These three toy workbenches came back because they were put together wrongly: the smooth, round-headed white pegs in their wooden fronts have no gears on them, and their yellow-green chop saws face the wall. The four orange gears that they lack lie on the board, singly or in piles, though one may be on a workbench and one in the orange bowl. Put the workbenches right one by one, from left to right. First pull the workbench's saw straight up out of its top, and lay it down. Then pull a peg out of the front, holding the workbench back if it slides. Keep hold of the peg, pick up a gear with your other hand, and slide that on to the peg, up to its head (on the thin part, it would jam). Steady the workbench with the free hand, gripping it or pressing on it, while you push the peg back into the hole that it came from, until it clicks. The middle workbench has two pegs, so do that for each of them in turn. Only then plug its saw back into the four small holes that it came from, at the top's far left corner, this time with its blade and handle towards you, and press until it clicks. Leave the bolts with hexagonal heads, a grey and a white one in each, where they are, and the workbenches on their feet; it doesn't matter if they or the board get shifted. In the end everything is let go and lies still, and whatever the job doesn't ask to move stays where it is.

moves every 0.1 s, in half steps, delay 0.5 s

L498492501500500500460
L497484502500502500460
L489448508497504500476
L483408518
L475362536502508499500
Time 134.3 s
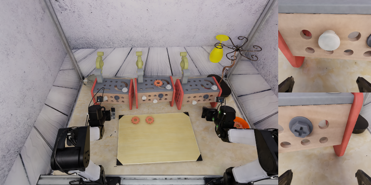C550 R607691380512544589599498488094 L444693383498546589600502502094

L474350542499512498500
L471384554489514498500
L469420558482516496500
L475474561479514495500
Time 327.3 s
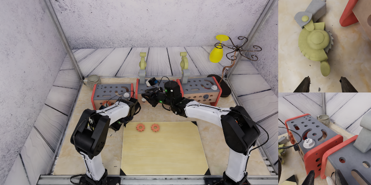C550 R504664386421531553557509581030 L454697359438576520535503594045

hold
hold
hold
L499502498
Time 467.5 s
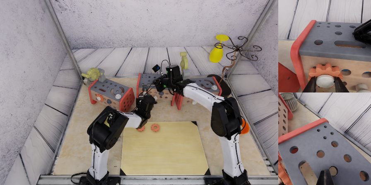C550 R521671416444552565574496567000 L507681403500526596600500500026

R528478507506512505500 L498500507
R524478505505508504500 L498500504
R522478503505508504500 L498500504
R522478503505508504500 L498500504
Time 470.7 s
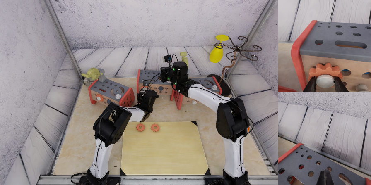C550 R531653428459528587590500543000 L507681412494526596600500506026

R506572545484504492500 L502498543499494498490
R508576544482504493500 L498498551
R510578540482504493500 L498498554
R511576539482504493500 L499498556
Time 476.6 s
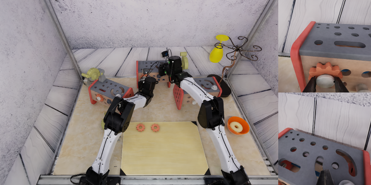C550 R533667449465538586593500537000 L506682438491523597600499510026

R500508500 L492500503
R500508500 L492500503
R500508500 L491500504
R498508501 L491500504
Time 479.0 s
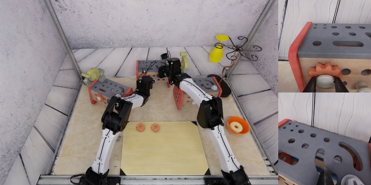C550 R532670449466540585593500538000 L506682439499524597600499502026

R526774441429502471500 L368490553512472496490
R526774441429502471500 L380492549510474497490
R521746452437500475500 L409496538507478500490
R517718460443500477500 L439498525503484500490
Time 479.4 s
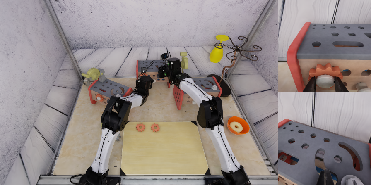C550 R532670450466539585593500538000 L506681440501524597600498499026

R513666473458502484500 L464500515500490503490
R506614488472502489500 L488502501496494505490
R503564498485502494500 L494502499495496504490
R501516504497500500500 L499504496494496505490
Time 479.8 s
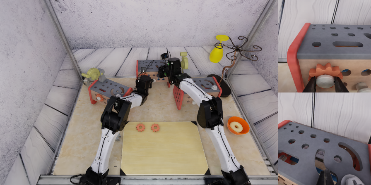C550 R532670450465539586593500537000 L506681440502524597600497499026

R499498506501500502500 L498502497495498504490
R499478508507502502500 L498502497495496504490
R499478508507502502500 L496502498495496504490
R499480508507502502500 L496502498495498504490
R499488508 L496500498495498504490
R499490508 L496500498495498504490
R499490508 L496500498
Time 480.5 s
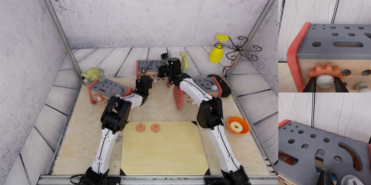C550 R532670450465539585593500538000 L506681440501524597600498499026

R498492507 L496500498
R498500507 L496500498
R498514504 L496500498
R498514504 L496502498
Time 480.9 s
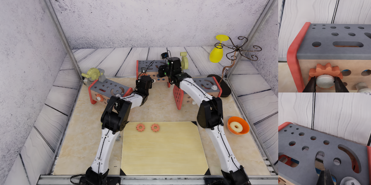C550 R532669450465538586593500538000 L506681440501524597600498500026

R498510501 L496500498
hold
L496500498
R500496500
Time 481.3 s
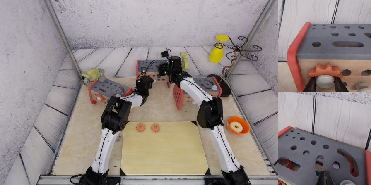C550 R532666451465536587593500538000 L506681440501524597600498500026

R500496500
hold
hold
hold
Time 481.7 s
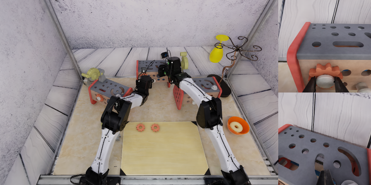C550 R532668451465537586593500538000 L506681440501525597600498500026

hold
hold
R502496496 L498500497
R502492493 L500500493
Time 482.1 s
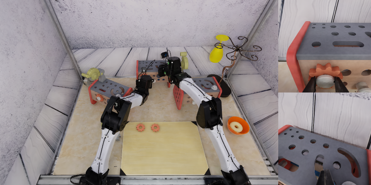C550 R532667451465536586593500537000 L506682440501526597600499500026

R506472485 L501500477
R509442476 L504500462
R511410457 L503500443
R511390444 L501502434
R508378424505500504500 L504502428502500499490
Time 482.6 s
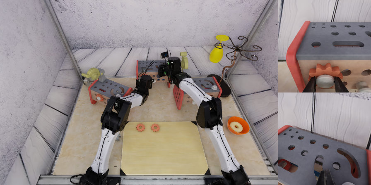C550 R532668451465536586593500537000 L506682440501527596600499500026

R506374414508502504500 L507502425
R499392398506500505500 L507502425
R494408395506500505500 L510502426
R500428393506502505500 L510502426
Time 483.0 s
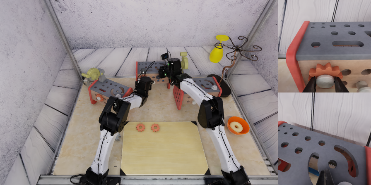C550 R534669447466541585593500537000 L504682434500527596600500500026

R509438394506504505500 L508502424
R517446395508504507500 L508502424
R521448397509504508500 L508502424504502495490
R523452401509504508500 L508502427504502495490
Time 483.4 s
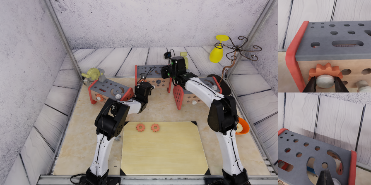C550 R535658433467542584593499537000 L504682423500528596600502499026

R523458401509504508500 L508502430504502495490
R524466402509504508500 L508502437502502493490
R527476403509504508500 L508500444502500493490
R529484409509504508500 L507500455
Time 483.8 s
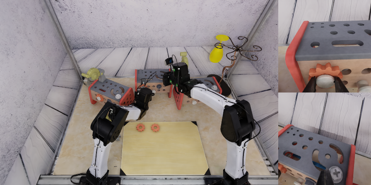C550 R537658416468544584593498537000 L504682412500527596600502499026

R530488413508504507500 L507500465
R524484432508504507500 L505500474
R519480446508502507500 L505500479
R510474470509502508500 L505500484
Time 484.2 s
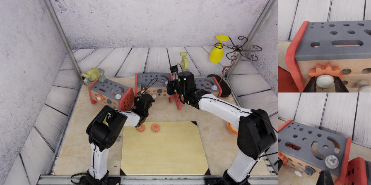C550 R541658402468544584593498536000 L504682403501527596600502498026

R507474482508502507500 L505500486
R500474490508502507500 L505500486
R498474491505502506500 L505500486
R500476490505500506500 L505500486
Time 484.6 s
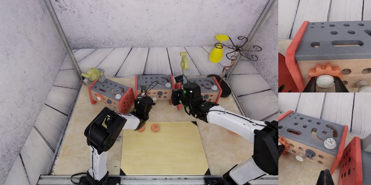C550 R545662388469544584594498535000 L504682400501527596600502499026

R501476492504500505500 L504500489
R501478492 L505500494
R499486496 L505498496
R498496497 L504498499
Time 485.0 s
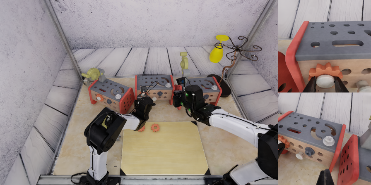C550 R546662387470543585594498534000 L504682399501527596600501499026

L504498499
L504498499
L504500499
hold
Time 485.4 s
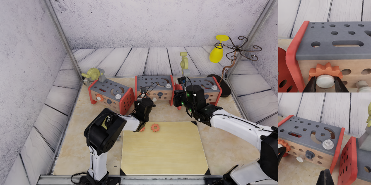C550 R547658386469540586594500534000 L504682398501526597600500499026

hold
R500504500500500500540 L501498502500502500519
R498506501500502500540 L503498500500502500519
R492512503500504500540 L501498502500502500515
R486518505498506501517 L494494505
R480528510498508501510 L490492507
R476538515497512500500 L492492506
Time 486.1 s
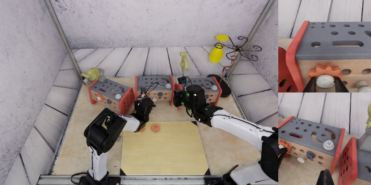C550 R546658385469540586594500534013 L505682398501526597600499499029

R473542517500514500500 L495492496
R472536516501516502500 L496490488
R470528517505518504500 L493486468
R472524519505518504500 L493486453501498502500
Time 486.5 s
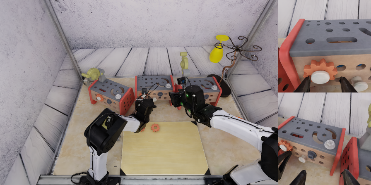C550 R545659385470540586594500533055 L506683397504527596600499496044

R469526518506520505500 L481470452496502508500
R468526517508520504500 L472456459491508512500
R465528513509522506500 L460434490483516520500
R464532509509522506500 L455426513475526526500
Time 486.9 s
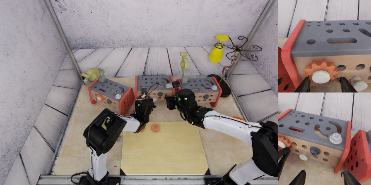C550 R541666385474543586596499529055 L506682396504527596600499496044

R461538504512526506500 L473438550467534532460
R458544501512528506500 L502450570461542534460
R459550498515528506500 L538480579458546534478
R460552497516530508500 L558514581455546533500
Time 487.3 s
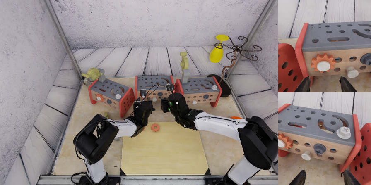C550 R535672385481543588597498522055 L504675389507528596600501493044

R474542512516528508500 L561556572449546533500
R481530529516524508500 L556570563447546529500
R495512546513518508500 L549572536446554525500
R500504557509512506500 L548566514446560518500
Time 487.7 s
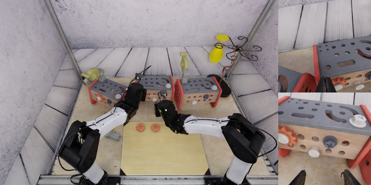C550 R528680383488541591599498514055 L499655398514535593598509482000

R505502554508508504500 L548576481447562512500
R509506546504506502500 L550590460446560508500
R506512528 L540600453454548505500
R500516517 L531598462462534503500
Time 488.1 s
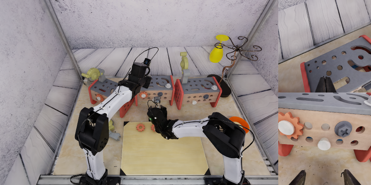C550 R521689383496536593600498505055 L509653414529554579589515457000

R498514514 L515580476475520503500
R498516514 L508560491486512501500
R498516514 L504546499490508500500
R498516514 L501544502491504502500
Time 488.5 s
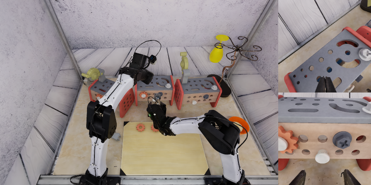C550 R522687388499533595600502500055 L517658412546569556573507432000

R500516510 L499536506493502500500
R499510506 L499536506494502502500
L499536506494502502500
R497496502 L499536506494502502500
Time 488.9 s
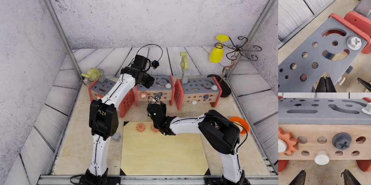C550 R522687389499532595600502500055 L518663409549573548568502427000

L500534507
L499530506
L499518506
hold
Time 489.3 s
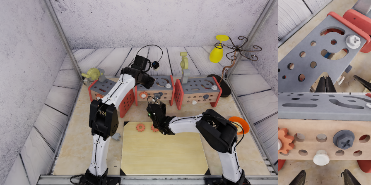C550 R522690390499533594600500501055 L518664408550573547568501426000

L501490502
L501490502
L501490502
L501492502
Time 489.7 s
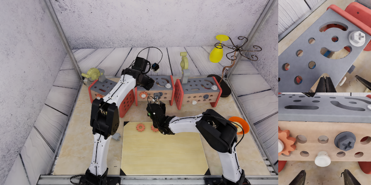C550 R522689390499533594600501501055 L518669409549576544567499426000

L501492502
L501492502
L500492500
L500492500
L500494500
L500494500
R500502503 L500494500
R500502510 L500494500
R498504517 L500494500
R497504522 L500494500
R498506524 L500494500
R497506520 L500494500
R498506517 L500494500
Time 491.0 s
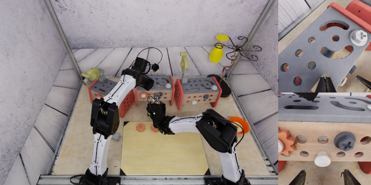C550 R522689391499533594600501501055 L518669409549575544567500426000

R497506510 L500494500
R496506505 L500494500
R498506501 L500494500
R497504500 L500494500
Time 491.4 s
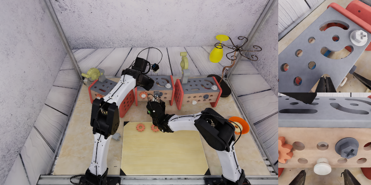C550 R522689394500532595600502500055 L518669409549575544567500426000

R497504500 L500494500
R498504501 L500494500
R500504500 L500496500
R499504498
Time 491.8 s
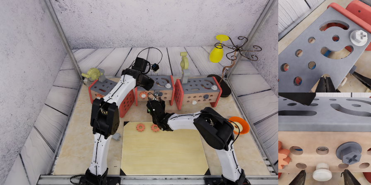C550 R521689396499532595600502500055 L518669409549575544567500426000

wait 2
R502502499499498498460 L500500500
R500502500499498498460 L500504500
R500502500500498500472 L501510502
R502502499500498500485 L501514502
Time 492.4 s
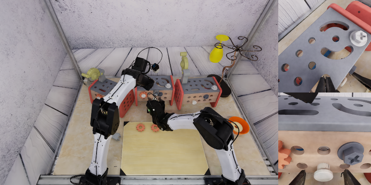C550 R521690396499533595600501501055 L518669409549575544567500426000

R502502499500500500485 L501520502
R502502499500500500485 L500528500
L496546491492498503500
L492562486486498508500
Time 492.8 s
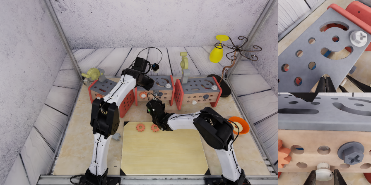C550 R521690396499533594600500501026 L518669409549575545567500426000

L476600471472496516500
L463630460462492526500
R490506487499496498490 L438672456453486535500
R482510476495492496490 L417710452445482546500
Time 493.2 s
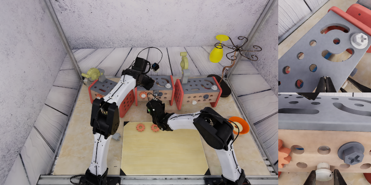C550 R521690396499533594600500501026 L519670410550574545567500426000

R467518455492488499490 L399724465448476551500
R455526436487484500490 L382736478452470556500
R446534418484480505490 L369728508462464556500
R433540400479476508490 L355722536473456557500
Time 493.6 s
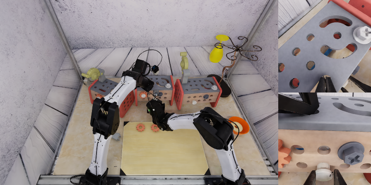C550 R521690396499533594600500501026 L518673409548576544568500426000

R426546393475474513490 L350716546479454558500
R500500500500500500490 L500500500500500500500
R500500500500500500490 L500500500500500500500
L499506498
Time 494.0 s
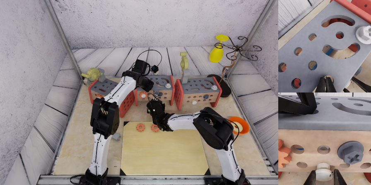C550 R521690395498532595600502501026 L518673410548576545568501427000

R492502496 L496508501
R492502496 L496508501
R491502494 L497506500
R491502494 L496506498496500501500
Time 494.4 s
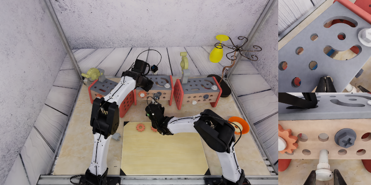C550 R519689390497532595600507501026 L517673411546575547569502428000

R494502495 L499498496496502498500
R495502496 L501492492494504495500
R496502498 L502492489491504494500
L502494486491504494500
L503500488490504497500
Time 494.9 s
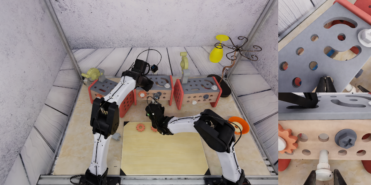C550 R519689390497532595600506501026 L517672411546575547569502428000

L500512487492502499500
L500514490493502500500
L498518491493502500500
L498518491493502500500
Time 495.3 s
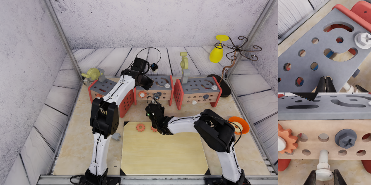C550 R519689390497532595600506501026 L517668411549574547568501427000

L498518491493502500500
L500516493493500500500
L498516494494500502500
L499514496
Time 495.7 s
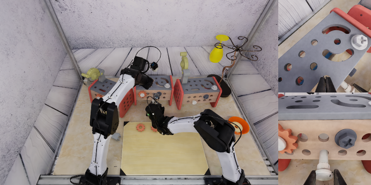C550 R519689390497532595600506501026 L517667411550574546568500426000

L499512498
L500510500
L500510500
L501510502
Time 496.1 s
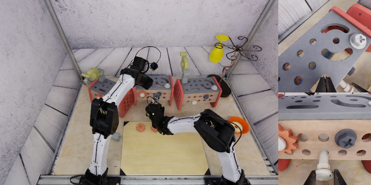C550 R519689390497532595600506501026 L517668410550574545567499426000

L501508502
L501508502
L501508502
L501508502
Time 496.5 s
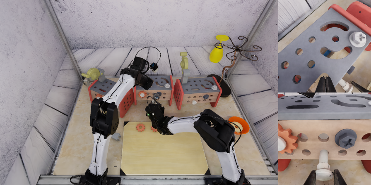C550 R519689390497532595600506501026 L517668409550575544567498426000

L501508502
L501508502
L501506502
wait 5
L500500503
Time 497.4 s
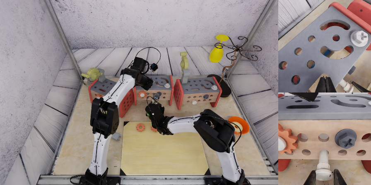C550 R519689390497532595600506501026 L517670410550575543567498426000

R500500500498500497490 L500506503
R500498500 L499512506504498499500
R500498500495502494490 L500518507
R500498500495502494490 L500522507504498502500
R501496502492502493490 L499514506
R502496499494504495490 L500520503501498504500
R502496496495504506490 L498524501
R503494490496506518490 L497530500498498507500
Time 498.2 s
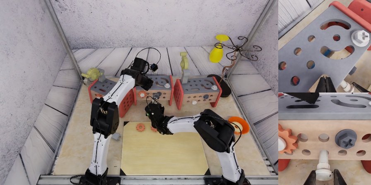C550 R519689391498533594600505500026 L517672410550575543567498426000

R502494483497506522490 L497530500498498507500
R504492475498504521490 L497530500498498507500
R505492469497500502490 L496520501
R505492464496498485490 L497512500498498504500
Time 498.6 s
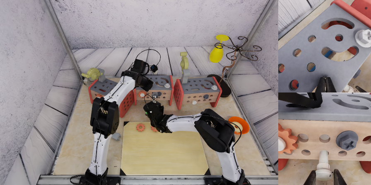C550 R519689391500536593600501499026 L517673411550574544567499426000

R505492466497496480490 L494498499
R506492471496496478490 L494486499501498502500
R505492476497494482490 L494482499
R507492480496496488490 L496476498
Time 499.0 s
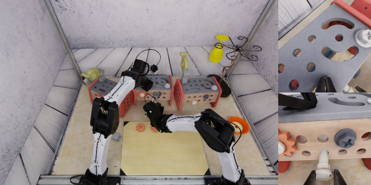C550 R519689390500536593599510496026 L517673411550574544567499426000

R507494482496496491490 L498476497
R505494484497496492490 L499476498
R505494484497496492490 L500478500
R506494485498496494490 L500478500
